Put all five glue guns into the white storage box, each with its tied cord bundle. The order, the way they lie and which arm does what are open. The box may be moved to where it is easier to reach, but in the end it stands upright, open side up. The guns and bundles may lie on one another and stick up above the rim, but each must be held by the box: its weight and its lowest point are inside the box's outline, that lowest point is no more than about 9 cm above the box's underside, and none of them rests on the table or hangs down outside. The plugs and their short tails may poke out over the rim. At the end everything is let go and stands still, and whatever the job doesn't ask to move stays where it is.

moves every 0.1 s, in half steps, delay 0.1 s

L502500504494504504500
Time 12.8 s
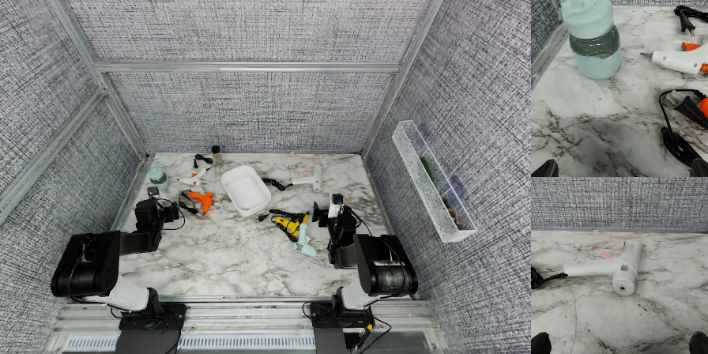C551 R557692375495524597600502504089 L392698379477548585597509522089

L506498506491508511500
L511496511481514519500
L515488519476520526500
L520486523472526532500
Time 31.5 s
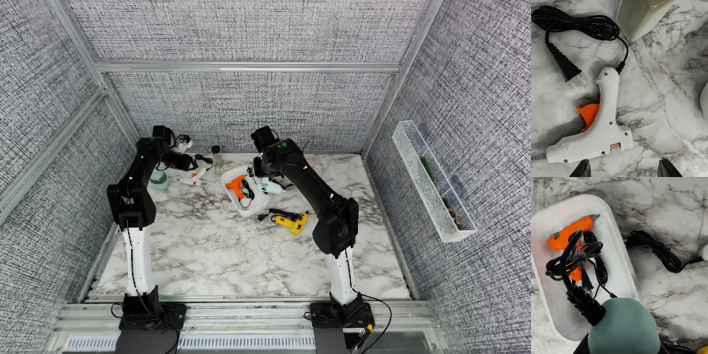C551 R495666390486587547599508515029 L414690423530587540592485464045

R460458565523490510490 L487534515502516496500
R464462559523492510490 L491536513500514494500
R469462550519492509490 L491536511500510494500
R478462534517494509490 L491536509498506494500
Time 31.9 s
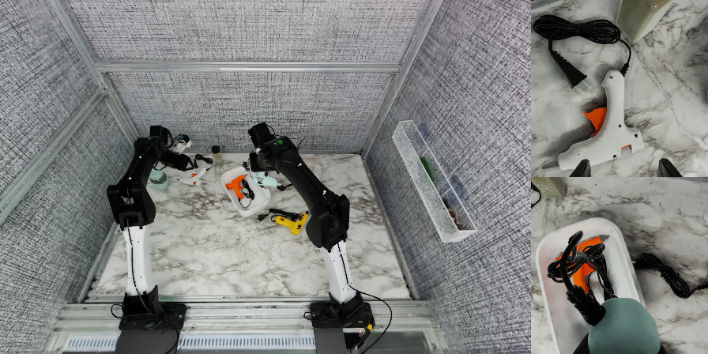C551 R491666398482584551598509520029 L413691425532586540589487457045

R482460529517496509490 L490536505496504494500
R486462525515496509490 L496536504496502494500
R482462529515496509490 L498536506496502494500
R480462531517496509490 L496536506496502494500
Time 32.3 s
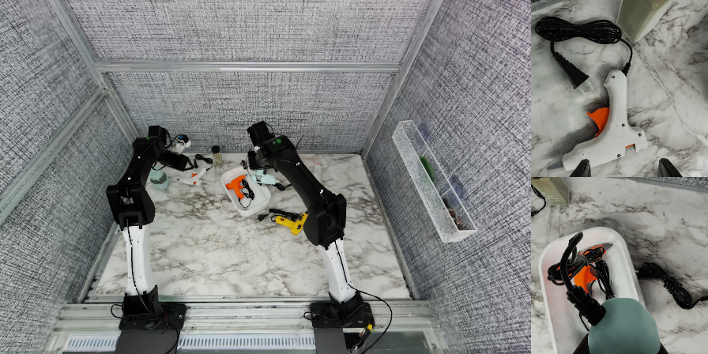C551 R489666401481583552597509522029 L412691425533586540588487455045

R480464531515496509490 L496536506496502494500
R482466527515496507490 L496532506496500494500
R484464525515498509490 L496518504
R489466517513498507490 L500500506
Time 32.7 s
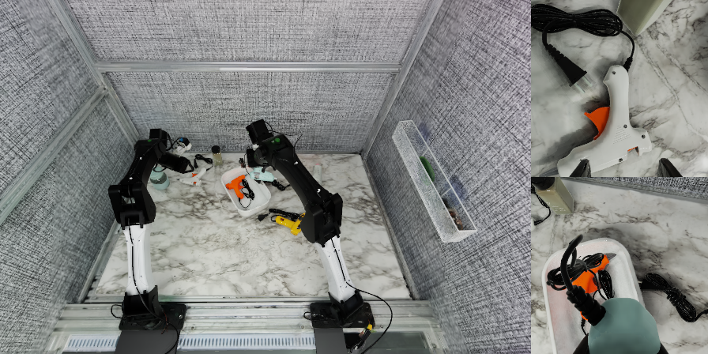C551 R487666404479581554597509523029 L411696425535586537588484455045

R491464513511498507490 L502488506
R491464513511498507490 L502492504
R491464513511500507490
R493468511511500507490
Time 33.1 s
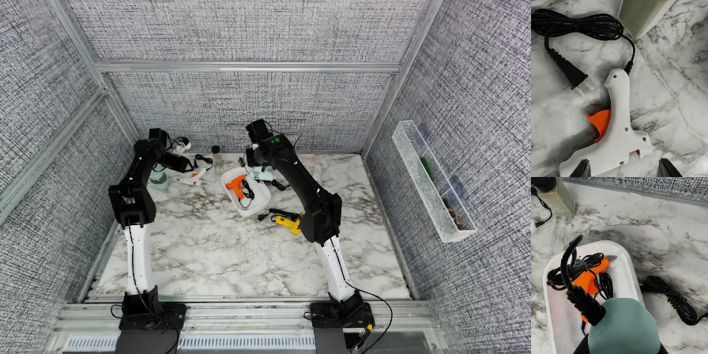C551 R487665405479581555597509524029 L411695425536585538588484455045

R495472508508500505490
R496478506506500506490
R496480504506500504490
R498486502
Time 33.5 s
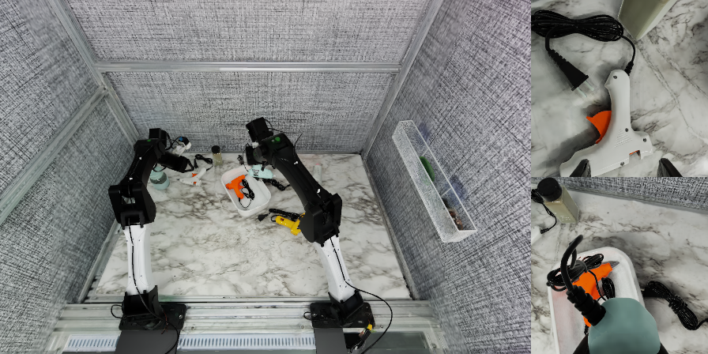C551 R486663406477579557596510524029 L411695426536585539588484455045

R498488502
R500490500
R500492498
R500494498 L500496500
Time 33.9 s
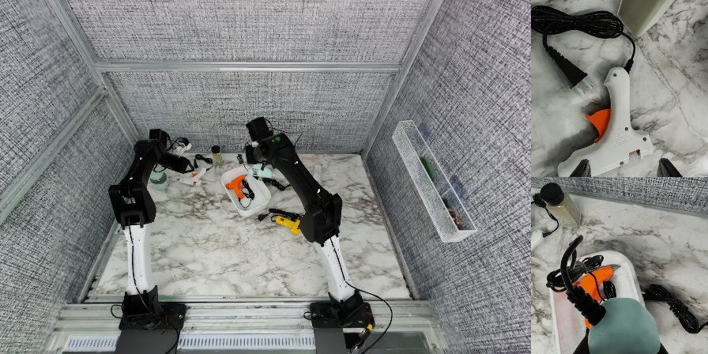C551 R486663406477578558596511524029 L411696425536585538588483455045

R502494498 L498496500
R502494498 L498496500
R502494496 L498496500
R502496496 L500496500
R502496496 L500496500
R502496496 L500496500
R502496498 L498496500
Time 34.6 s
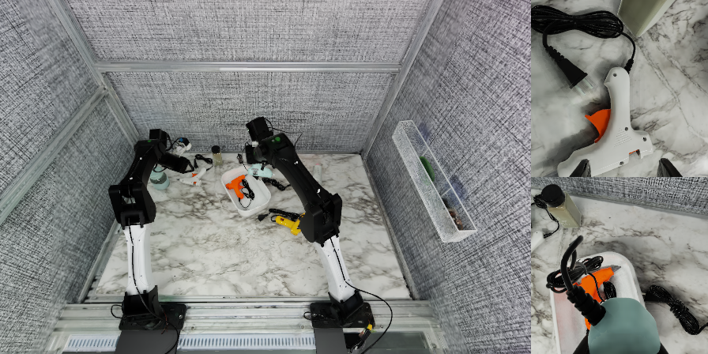C551 R486663407477578558596511524029 L411696425536585538588483455045

R502494498
R502494498
R502496500
hold
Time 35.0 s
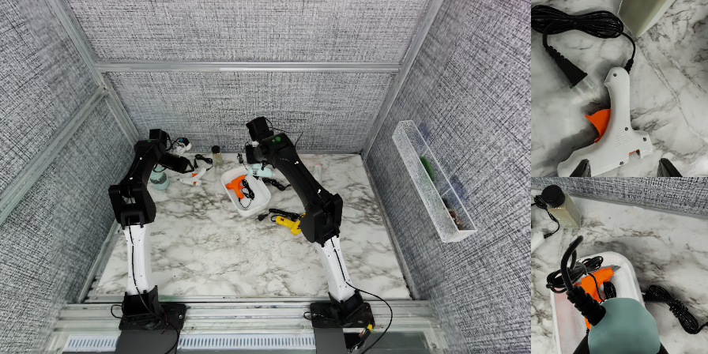C551 R486662406476578558596511524029 L411696425536585538588483455045

hold
hold
R500526498494500496490 L511512507501498508500
R502548496488500495490 L521528515499496514500
R504578494481500489490 L530552526499494520500
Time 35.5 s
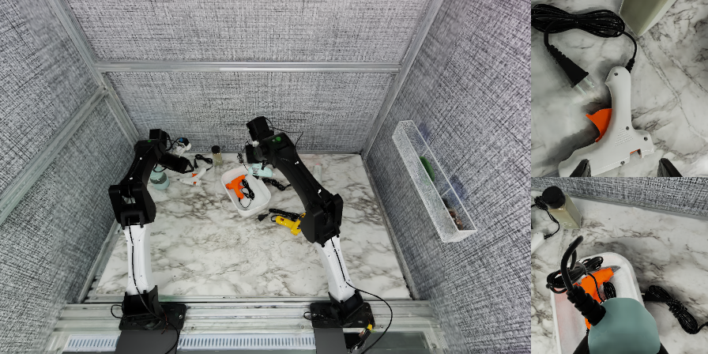C551 R486662406477578558596511524029 L411696425534586538588484456045

R503604492473500486490 L542572533499496522500
R501608492473500486490 L538582533499496518500
R502628494469500484490 L522588531499494514500
R499640492467502482490 L508582530499494508500
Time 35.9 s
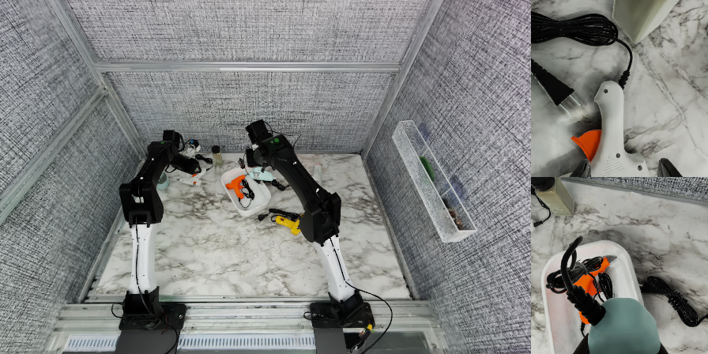C551 R487668405480582554597509524029 L418702428527589538589492456045

R499634490467502484490 L504570528500494506500
R486628477469490482490 L504568526
R474614466473480480490 L504564524
R472584468479480485490 L503548522
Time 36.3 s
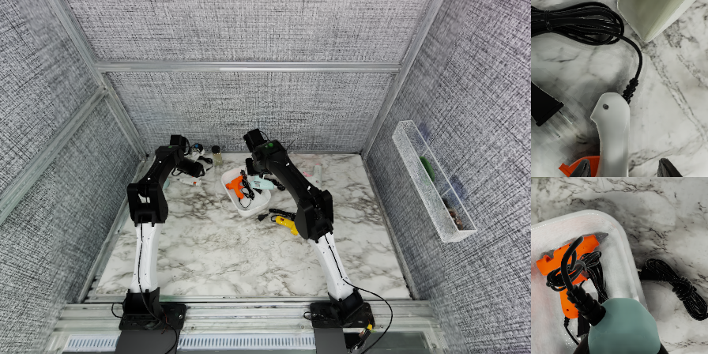C551 R487682404485589544597504524029 L419711431523590538591494458045

R459588457477470484490 L503534516
R452596449475464484490 L505526510
R452612447473462482490 L505522510
R456624445471462480490 L505522508
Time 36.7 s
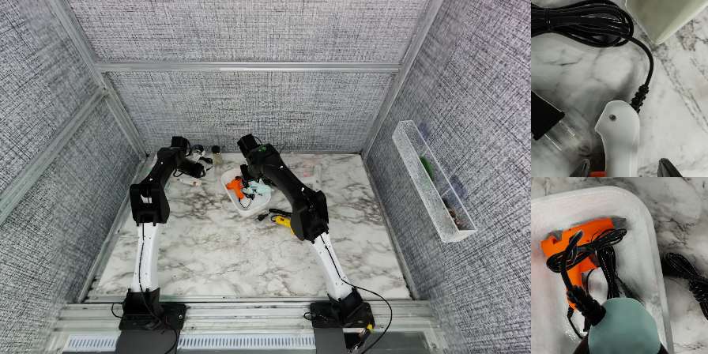C551 R482688400485591539594500535029 L419713433523589539591495459045

R464632448471466480490 L505522508
R471634452471470482490 L504524504
R483624459473478484490 L504520502
R494624466473484484490 L502510500
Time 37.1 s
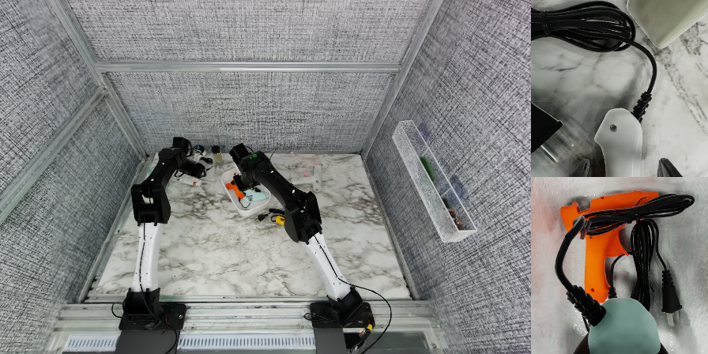C551 R476698395485594531587498549029 L419715434522589539591495459045

R502608474477490486490 L500506496498500500460
R507590480479494487490 L498504496498500500460
R507574481483496489490 L500504494498500498474
R507570481483496489490 L500504494498500498475
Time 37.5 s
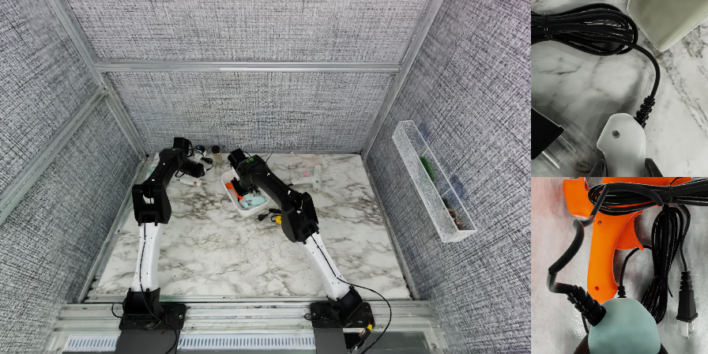C551 R475704393486595527585498553029 L420715434522589540591496459025

R507570481483498489490 L500504494498500498475
R507570481483498489490 L500504494498500498475
R509566481483498491490 L500504494
R509550481487498493490 L500504494
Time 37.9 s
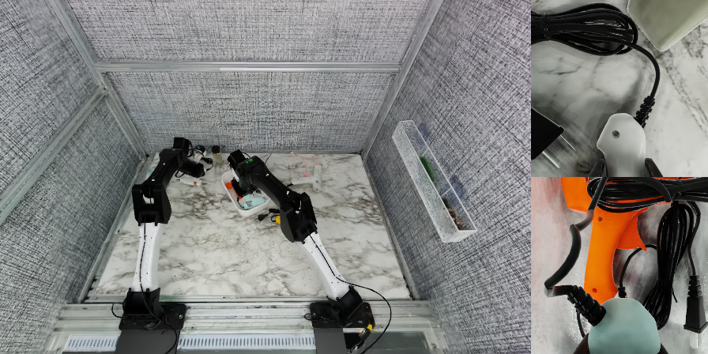C551 R474708393487596524584498553029 L420715434522589540591496459025

R509524485492500495490 L495482486
R507508489496500496490 L491462479
R507504491496500496516 L488434473500502498490
R506502494498500498516 L488404473504502498490
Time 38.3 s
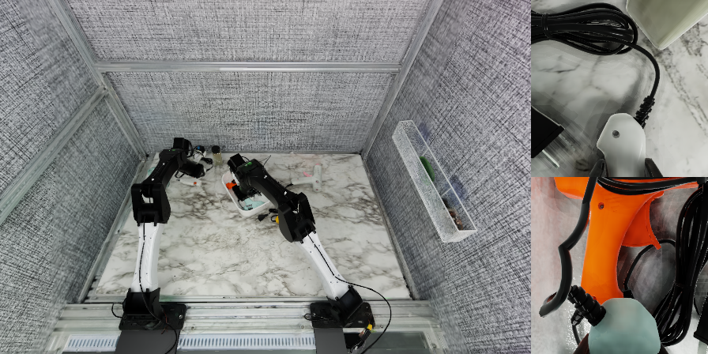C551 R475712392488597521584498554029 L420715433522589540591496459025

R506502494498500498515 L484376477508500499490
R504502498 L485378493514500499490
R500494500 L490358505524502500490
R500492500 L493348511528502500490
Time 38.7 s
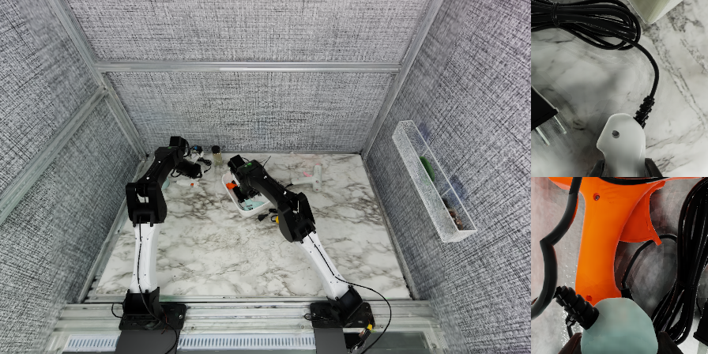C551 R476713391490597520584498554044 L418710428523591536591493460025

R500492500 L495338510532500500490
R500492500 L495354512530500498490
R504478498 L497348512532500498490
R506464496502500502500 L499346510532498498490
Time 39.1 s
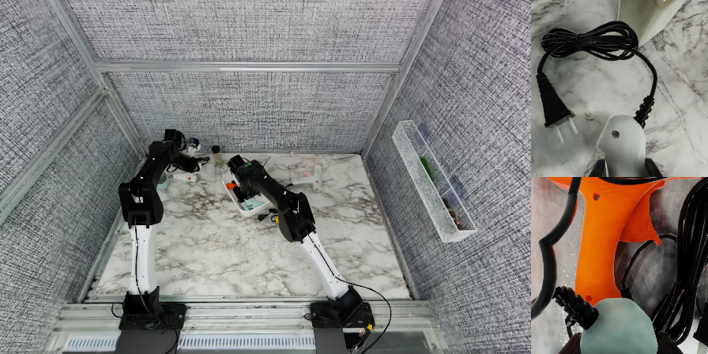C551 R476713391490597520584498554044 L418697428523588542591496459025

R508452495504500504500 L501340508532496498490
R508452495 L499356510530498498490
R504452498504500504500 L499370512528498498490
R508414499511500509500 L520352499526488496490
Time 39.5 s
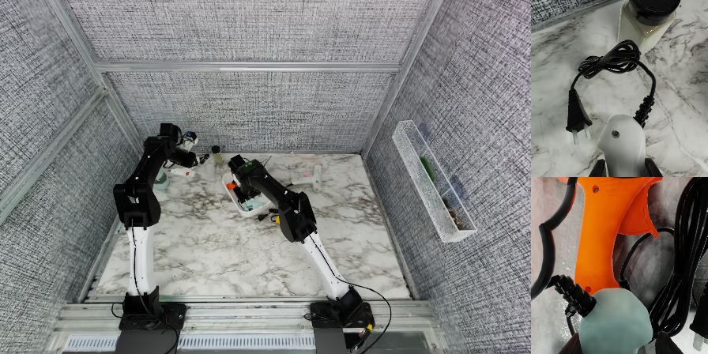C551 R477712390491598519584497554044 L418688428523586546592497460025

R514374499515500513500 L541326481524476494490
R512378499515500513500 L531332484526476496490
R503400508515500513500 L526348492528484498490
R503414510515498511500 L525372490524480498490
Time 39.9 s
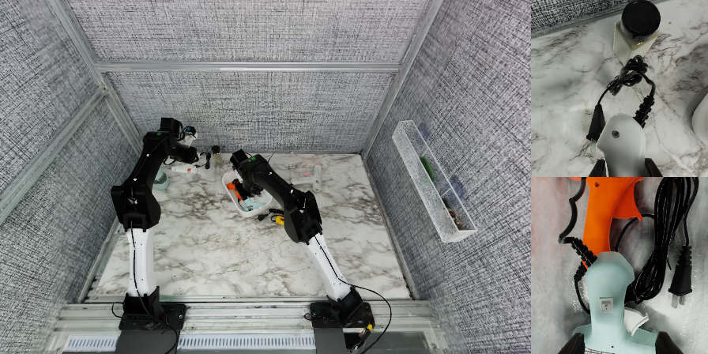C551 R479701388489597521584498554044 L422678426521585549595496468025

R508420505513498509500 L527398482514474497490
R514398503515498511500 L534404474510466495490
R511394507517500513500 L532406476510472497490
R525388514519506511500 L540402471512470495490
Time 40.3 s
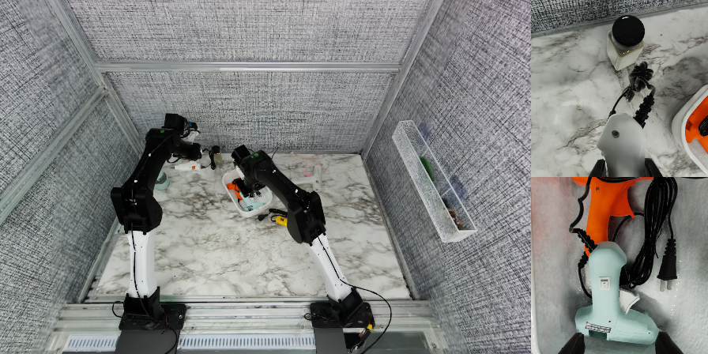C551 R481694387489597522584497554044 L427673423516585550597494478025

R539394519517510509500 L540402467512464495490
R548402523515514507500 L536398465514460495490
R564424532514522505500 L542398463514458495490
R575444537516530503500 L541406461516458495490
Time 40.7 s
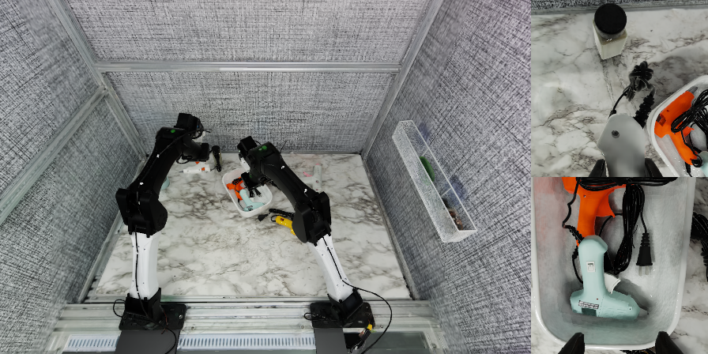C551 R487685388488596524586498551044 L436670418511587548599492492025

R581462541516534501500 L538414463514456495490
R583470546520538503500 L536416463516454495490
R580470557526538504500 L535418462518452495490
R576468559528538506500 L534416464520452495490
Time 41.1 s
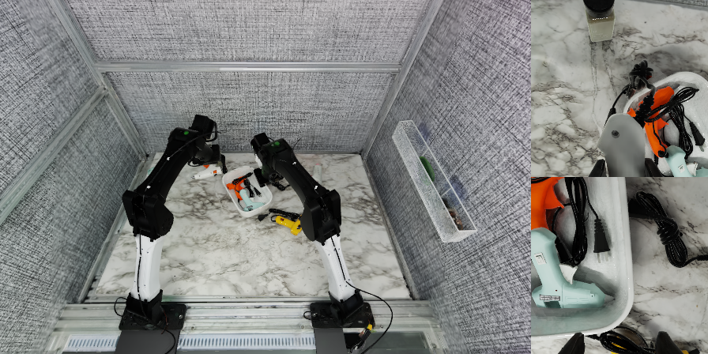C551 R501684390496597525593494537044 L445669411504589546599491509025

R575458565535538508506 L534412464522452495490
R575456567537538510506 L532414464524452494490
R575458565537538510500 L530416468526454494490
R577458567539538509500 L520426475524460494490
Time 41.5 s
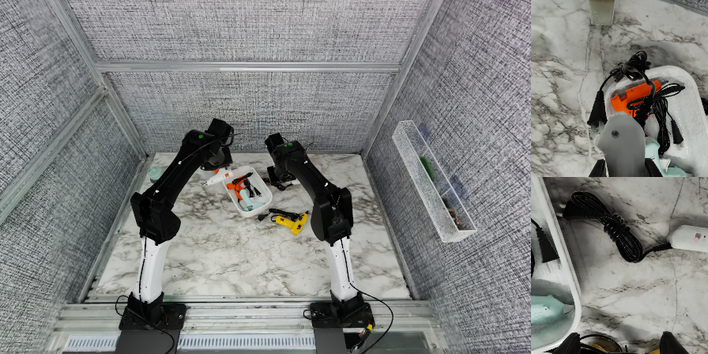C551 R514686395502595530598492521050 L454667405496588547596490527025

R577458569539538509500 L513428479522464495490
R573458565539536509500 L503430488522470497490
R566458564539542513500 L494438496520476499490
R562460560539546517500 L490456501514484501490
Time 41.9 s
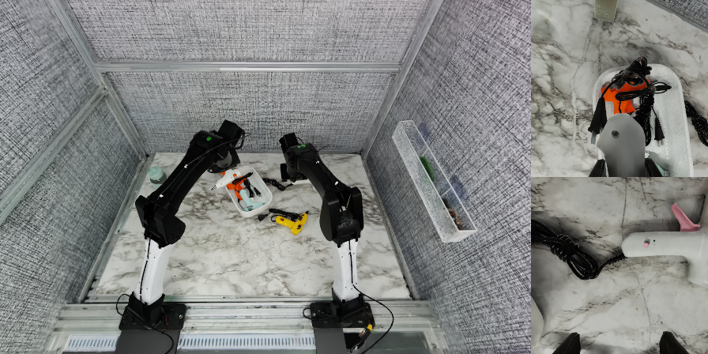C551 R526688401506593537600492503050 L459663400492586550591486540025

R554460556540550521500 L486464505512488503490
R548462555538554525500 L487466509512492503490
R542460551538554527505 L487468509512494503490
R535460550538556529505 L489468509512496505490
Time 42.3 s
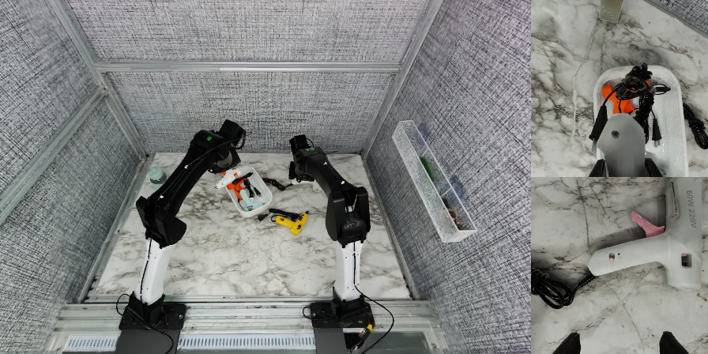C551 R535690405509590542598499480051 L459662400490586550589485543025

R531462544536556530500 L491470509512496503490
R529460544536556530500 L494474506510498501490
R529460542536556532500 L498484502506500502490
R529462540534556532500 L500488502
